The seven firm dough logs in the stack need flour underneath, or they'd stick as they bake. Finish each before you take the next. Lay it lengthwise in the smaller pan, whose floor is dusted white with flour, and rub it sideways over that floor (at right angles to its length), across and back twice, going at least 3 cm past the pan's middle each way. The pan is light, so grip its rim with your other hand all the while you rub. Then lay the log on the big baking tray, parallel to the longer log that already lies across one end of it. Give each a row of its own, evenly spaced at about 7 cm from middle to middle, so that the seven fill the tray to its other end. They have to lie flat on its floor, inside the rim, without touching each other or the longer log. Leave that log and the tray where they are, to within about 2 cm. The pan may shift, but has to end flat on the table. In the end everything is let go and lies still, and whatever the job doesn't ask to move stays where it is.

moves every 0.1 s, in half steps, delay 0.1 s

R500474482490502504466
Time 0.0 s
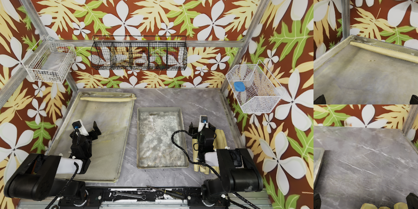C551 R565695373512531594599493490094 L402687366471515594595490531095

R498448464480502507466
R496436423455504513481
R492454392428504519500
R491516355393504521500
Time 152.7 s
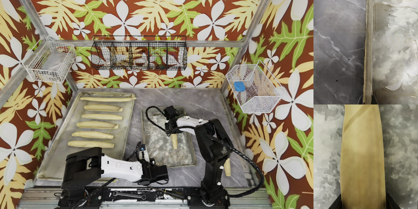C551 R527718374502593536600495508042 L485714327493572569599495516009

R367504490490496498490 L475524485491504516492
R338504482491496502490 L474524486489504518492
R340504469490496509490 L477524486489506518492
R355504464488500511490 L477524486489506518492
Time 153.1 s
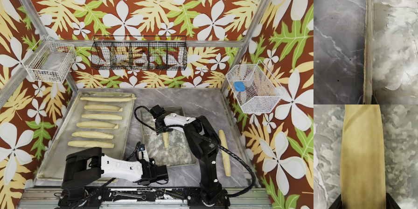C551 R510718376508593535599488509042 L484714327492572569598494517009

R396504468487502509490 L479524486489506518492
R425506471485502511490 L479524486489508518492
R513498470485500508490 L479524486489508518492
R585492469485496508490 L479524486490508519493
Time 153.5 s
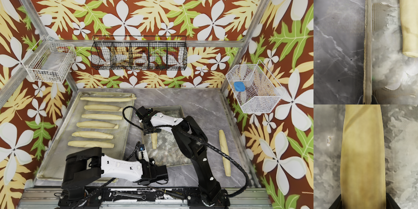C551 R496718374507594534599490507041 L484714327492572569598494518009

R632494473484494506490 L479524486490508519493
R660494480483494499490 L478524488489508518492
R650494494487494498490 L478524488489506518492
R632496497490492498490 L475524487489506518493
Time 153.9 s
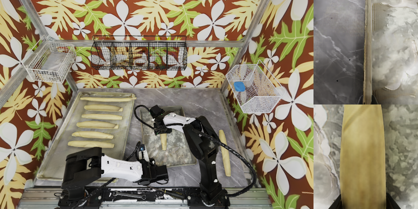C551 R513718373503596529600495507042 L485714327493572569598493517009

R592494492492490497490 L474524486490506519493
R567494491492492497490 L473524484490504519493
R483500493493492495490 L471524486489504521493
R414506494493494495490 L470524484489504521493
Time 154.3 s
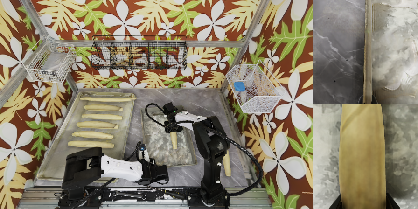C551 R526718374502597526600496509041 L485714327494572569598493516009

R369504489492498497490 L470524484489504521493
R338504482493496501490 L470524484489504521493
R337506469491498508490 L471524486489506521493
R353506463488500511490 L474524486489506521493
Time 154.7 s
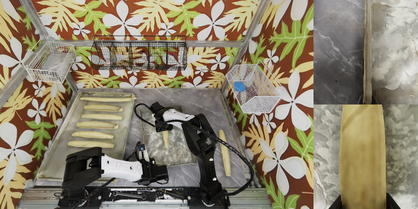C551 R511718376509596526599488510042 L485714327493572569598493518008

R393506465487502512490 L474524486489508521493
R425506468485502511490 L474524486489508521493
R471492464494500511490 L479516486490508519493
R498480462501496510490 L482510486491508516493
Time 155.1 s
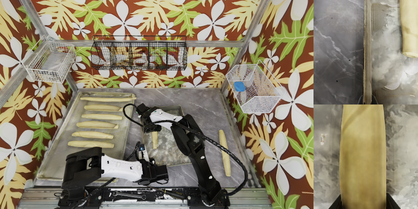C551 R497718374509596525599489507041 L484714327493572569598493518008

R503482462500492508522 L486504488491508514493
R499484466497492505522 L489498488491508514493
R493484477497494505520 L492494488491508511535
R491484481497494505500 L493490490491508511535
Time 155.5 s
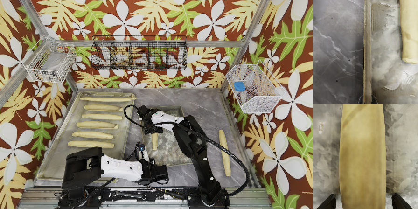C551 R497718372507596526599491507061 L484714327492572569598494518013

R488456489500494506500 L502468490493506504524
R482424498501494507500 L517446492495504494500
R486400496500494506500 L513428491493502495500
R489388494497494503500 L510408493495500494500
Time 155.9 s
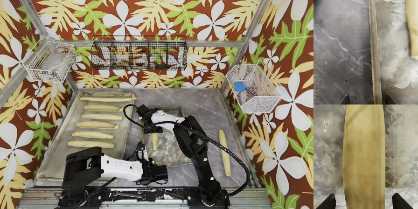C551 R496715371506597525599492507061 L482714326488574567599503515041

R499418484494494500500 L517414498501500489500
R505452479493494498500 L517430501504498486500
R507482475492494497500 L517450501504498486500
R504488480493496498500 L521456503505498485500
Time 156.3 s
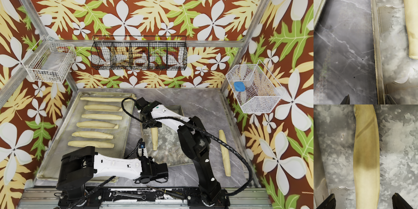C551 R495704372505596526600493507061 L481708325486575565599507514041

R498488486497496500500 L524456503504498483500
R496486490 L524458503505498482500
R496486493 L524462503505498482500
R496486496 L518472502504498486500
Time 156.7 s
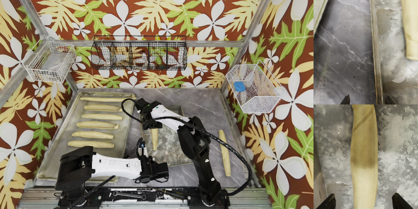C551 R496704371506597524599492508062 L482705325487575565599505514041

R497488500 L511486503503498492500
R499494501 L503496503
hold
hold
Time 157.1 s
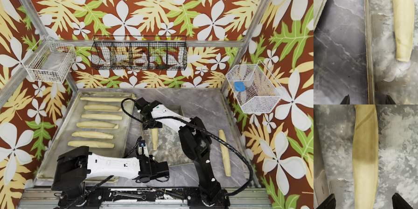C551 R496702370505597524599493509062 L483703325490575565599500514041

hold
R523476490501500501500 L500498503
R546450480505502503500 L501494501501500499500
R598452463507506505492 L501496501
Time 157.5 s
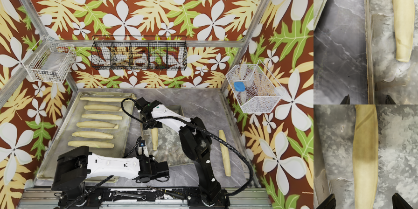C551 R496701369504597525599493510062 L483703325490575565599500515041

R634468452508508503492 L501496501
R662496453510512502495 L510466520500500494500
R659510459510510502500 L521438538501500489500
R651512461511508503500 L531448582492500494515
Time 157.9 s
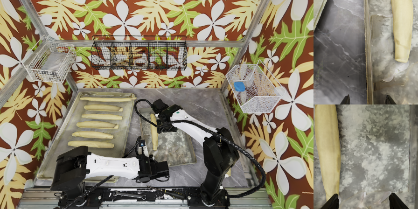C551 R518693360503596528600495505055 L484701326492575566599498515041

R645508464514506504500 L531476618484502503515
R645508464515504505500 L527502637477506510508
R644508462514502504500 L531518636471512513500
R642510461513502502500 L537516628468516510500
